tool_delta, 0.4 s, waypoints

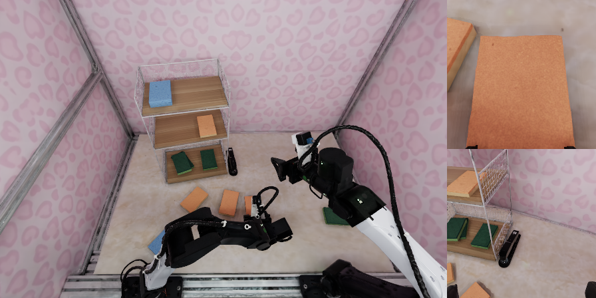R 197 548 430, -41 34 84, 90 1 44, 92. L 121 860 359, 0 69 73, 100 -4 3, 54. Camera 894, -1 77 64, 100 1 0

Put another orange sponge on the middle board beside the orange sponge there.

R493496496502499498501 L484495508501497504459
